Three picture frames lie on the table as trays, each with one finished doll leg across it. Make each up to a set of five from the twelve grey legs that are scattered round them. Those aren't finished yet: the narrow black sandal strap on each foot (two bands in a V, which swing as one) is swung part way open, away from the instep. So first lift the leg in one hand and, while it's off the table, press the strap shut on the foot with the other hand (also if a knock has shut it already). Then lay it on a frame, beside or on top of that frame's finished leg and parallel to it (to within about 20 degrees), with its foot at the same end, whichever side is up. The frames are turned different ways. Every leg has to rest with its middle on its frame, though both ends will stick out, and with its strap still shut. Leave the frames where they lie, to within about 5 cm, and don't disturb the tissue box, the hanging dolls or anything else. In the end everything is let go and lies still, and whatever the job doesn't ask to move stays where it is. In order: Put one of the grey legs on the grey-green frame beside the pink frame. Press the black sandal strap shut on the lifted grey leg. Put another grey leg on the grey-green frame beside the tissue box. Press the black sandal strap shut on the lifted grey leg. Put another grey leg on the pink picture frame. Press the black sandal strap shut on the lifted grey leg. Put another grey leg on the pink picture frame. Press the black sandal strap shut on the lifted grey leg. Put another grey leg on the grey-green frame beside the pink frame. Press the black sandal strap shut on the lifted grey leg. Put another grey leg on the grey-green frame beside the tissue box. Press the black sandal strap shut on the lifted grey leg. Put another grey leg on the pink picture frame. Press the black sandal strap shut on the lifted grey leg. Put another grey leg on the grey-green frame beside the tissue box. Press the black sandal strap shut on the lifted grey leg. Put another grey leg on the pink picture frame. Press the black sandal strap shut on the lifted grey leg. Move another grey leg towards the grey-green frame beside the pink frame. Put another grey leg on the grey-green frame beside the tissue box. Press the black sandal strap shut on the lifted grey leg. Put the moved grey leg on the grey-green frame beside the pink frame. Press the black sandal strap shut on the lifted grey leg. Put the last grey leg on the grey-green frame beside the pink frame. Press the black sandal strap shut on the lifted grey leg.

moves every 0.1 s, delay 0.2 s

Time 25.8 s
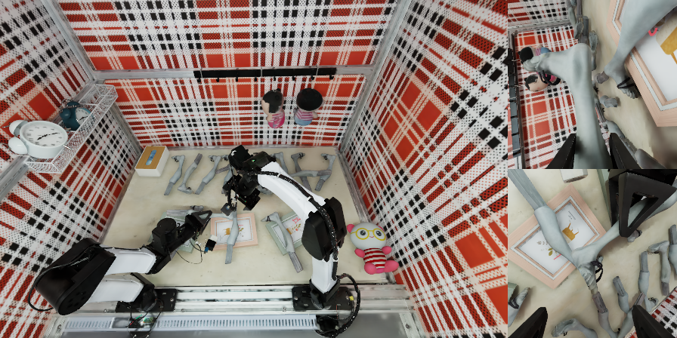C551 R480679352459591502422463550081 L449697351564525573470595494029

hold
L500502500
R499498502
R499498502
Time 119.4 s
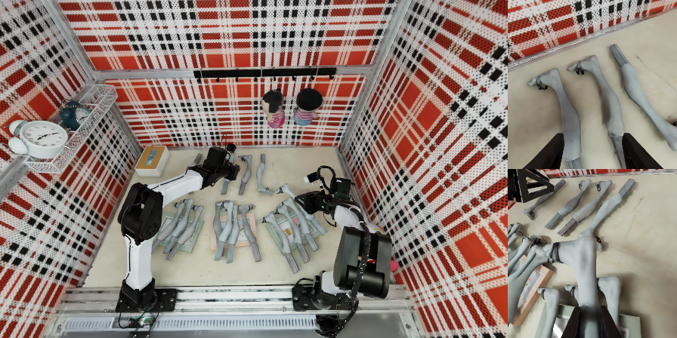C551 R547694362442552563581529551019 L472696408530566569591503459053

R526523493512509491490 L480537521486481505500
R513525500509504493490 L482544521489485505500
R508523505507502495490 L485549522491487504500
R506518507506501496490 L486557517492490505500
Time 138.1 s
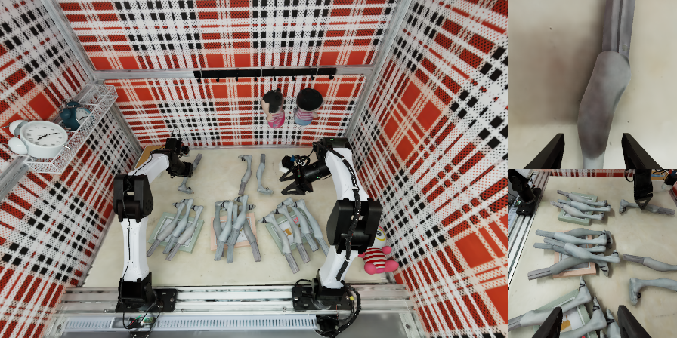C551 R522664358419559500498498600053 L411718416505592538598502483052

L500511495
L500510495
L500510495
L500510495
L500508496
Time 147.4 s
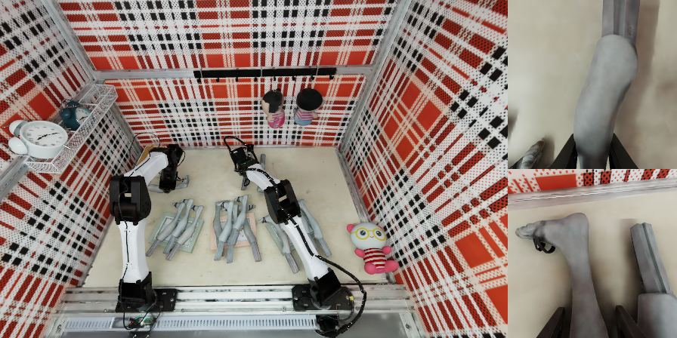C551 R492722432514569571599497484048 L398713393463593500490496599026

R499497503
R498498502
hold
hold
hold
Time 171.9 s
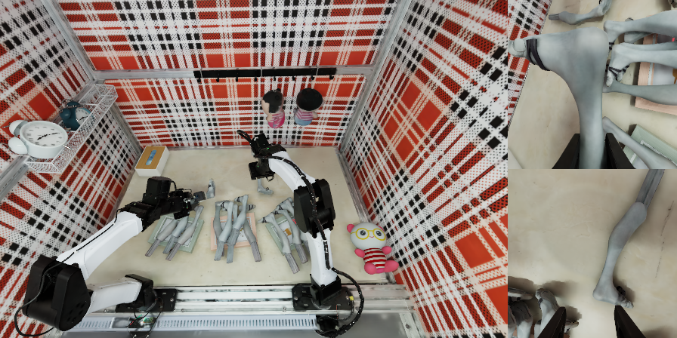C551 R501696399483591539597508524047 L433690357542574552536539415022

R508557519497516491500 L455509479465450497490
R508559511497510492500 L455512485468453497490
R507552506498506493500 L461527490472460499490
R506547505499504493500 L466537493477467500490
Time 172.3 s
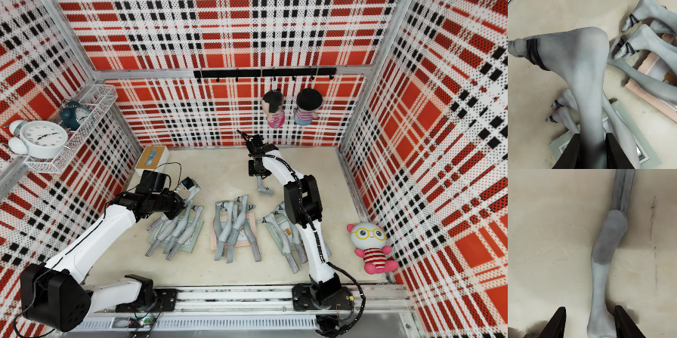C551 R502707406494592538600504507047 L424686352526586543574512433022

R506543503499503493500 L476547491482478502490
R507542501498502493500 L482552489487486503490
R507536499498502493500 L487553487489492504490
R507530500498502494500 L488549489491495504490
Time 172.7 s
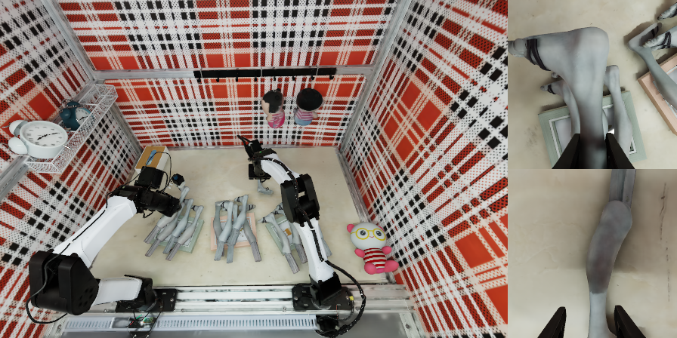C551 R502714407495593538600504505047 L419693351519592534588499452022

R507526499499502494500 L489539493494496504490
R507525499498502494500 L490532493495497504490
R508525498498502494500 L491525493495497504490
R508525498498502494500 L491520494495497504490
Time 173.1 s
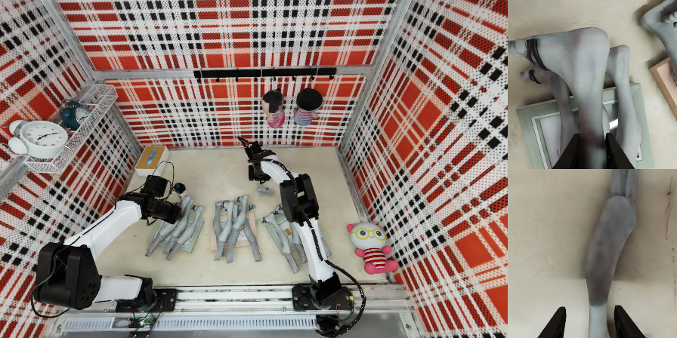C551 R501715408495592538600504505047 L418703348518594530589497454022

R507522498498502494500 L491518494495497504490
R505515498499501496500 L491517493494497505490
R502506500 L491518492494498505490
R499498500 L491515492494498504490
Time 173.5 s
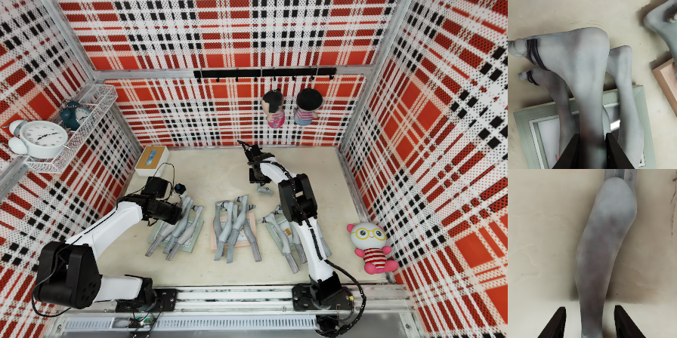C551 R504722407500594535600499503047 L418704349518594530589497455022

R498496501 L493509494497499503490
R498496500 L496503497
R498496500 L498502498
R499496500
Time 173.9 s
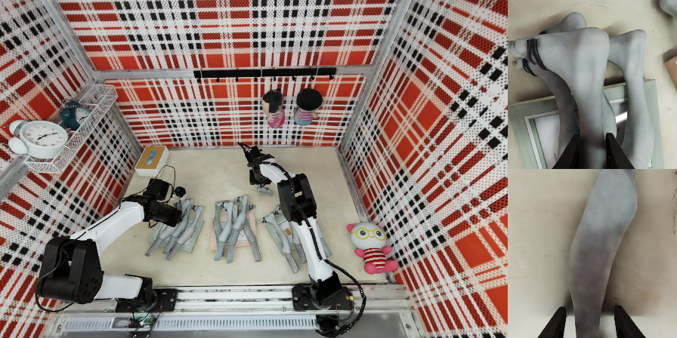C551 R504722407501593536600498503047 L416707347515595527590498457022

R499496500
R500497500
R500497500
R500497500
R500497500
R500497500500500500460 L500500499499500500515
R500497500500500500460 L500500499499500500515
R500497500500500500474 L500500499500500500513
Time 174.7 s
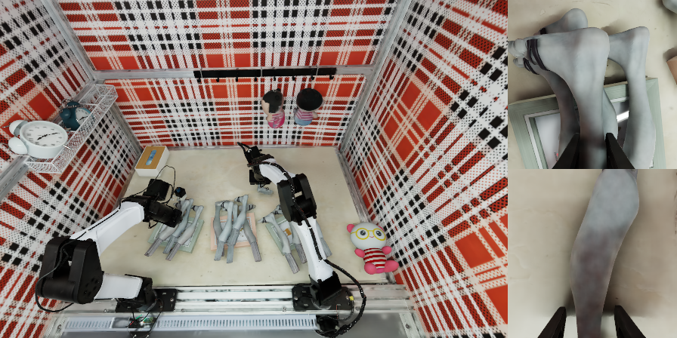C551 R504722407501593536600498503027 L416708347515595526590498457023

R500497500500500500484
R500497500500500500484
R500497500500500500484
R500497500 L498490489496500501500
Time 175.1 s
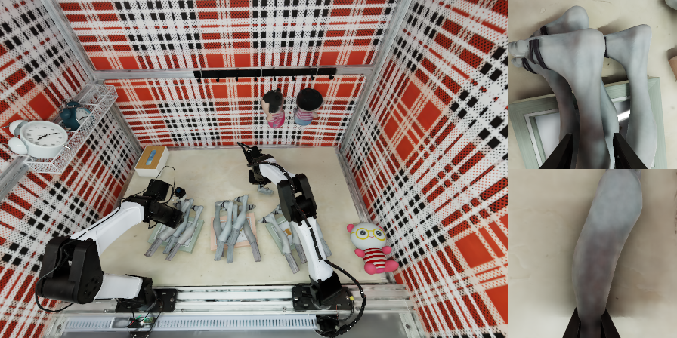C551 R504722407501593536600498503017 L416708347514595526590499457036

R500497500 L494482479491501503500
R502490490495501499490 L495457487497504507540
R505482480490502499490 L497434501505508509540
R495460480489507508490 L516421510515518514525
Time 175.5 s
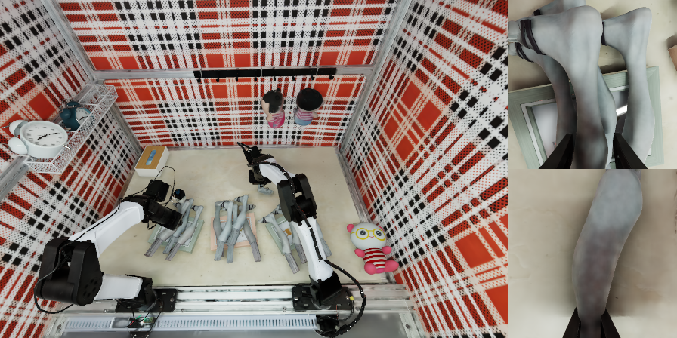C551 R504722407501594535600497503017 L415704343512597520590498456054

R484441484490513517490 L534421509519528517500
R478433478486523529490 L549430500520536521500
R478435468479532537490 L552436496521538522500
R483449454468538540490 L553438498524539524500
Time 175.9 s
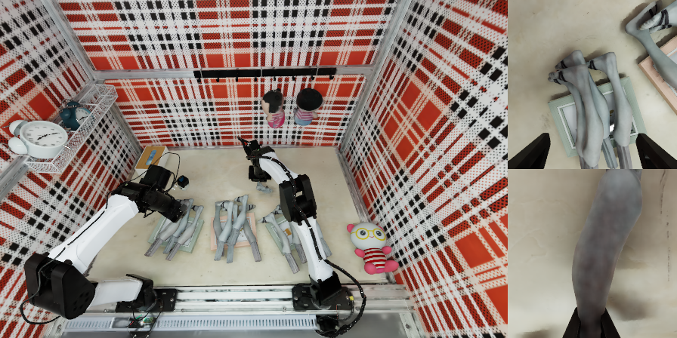C551 R500708403493596527599509494017 L425680348508592538575520437079

R486456449461541540490 L556436502526541525500
R486455450457542539490 L558436506527542525500
R482450450455541538490 L561439509527542526500
R481444450451539537490 L562442508526542527500
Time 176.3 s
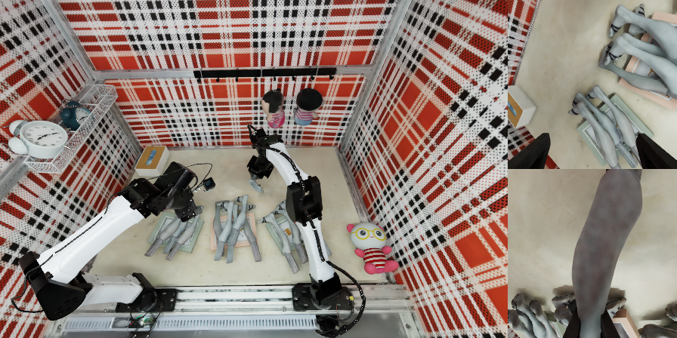C551 R496693392465593507581534452017 L445661346512582556533550420079

R482440451448538535490 L564441506526543526500
R486438457448534533490 L564440505526540523500
R491438461449531530490 L564441504526538520500
R494444467455525526490 L556452508522530514500
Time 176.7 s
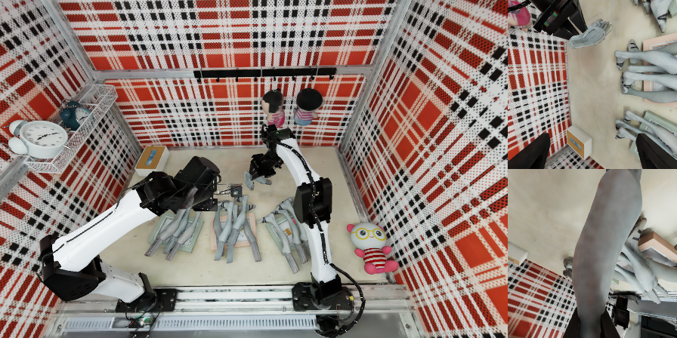C551 R492677380436576490544526414017 L467643349524570567484571431079

R497450473461520523490 L550463512519523509500
R497461480470514518490 L533484515512514506500
R498470486477510515490 L521497517507507504500
R499481491484506511490 L513499512504504501500
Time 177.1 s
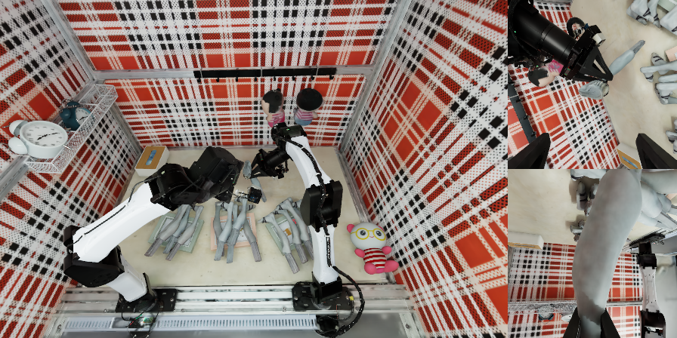C551 R492662373420558484520501402017 L482633351534562571459578452079

R499488493489504508490 L509496509503502498500
R500492495492502506490 L508493506503501496500
R500493496494501506490 L508493504502501496500
R500492496495501506490 L508494503502501496500
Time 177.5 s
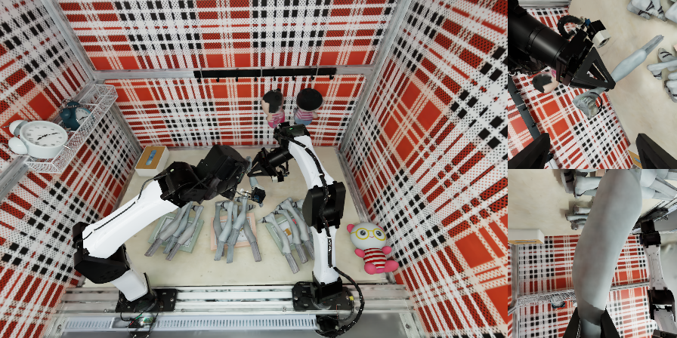C551 R492660371417552482516492402017 L483634353534562571454577455079

R500493497495501506490 L507495503501501497500
R500494498496501505490 L506495502501500497500
R500496498497501503490 L505497502
R499498498 L504497502
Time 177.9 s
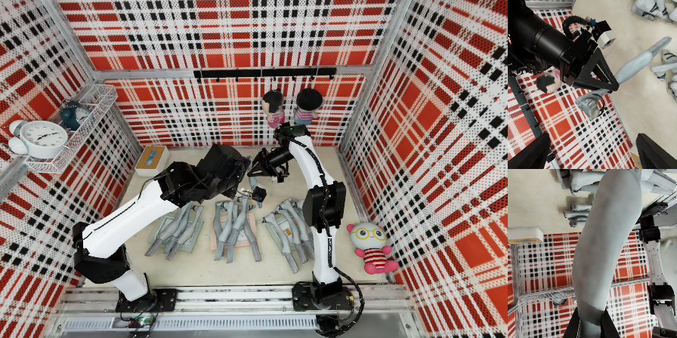C551 R492658371415549481516490402017 L484633354535560571455578456079

R499499498 L502496501
L501496500
L500498499
hold
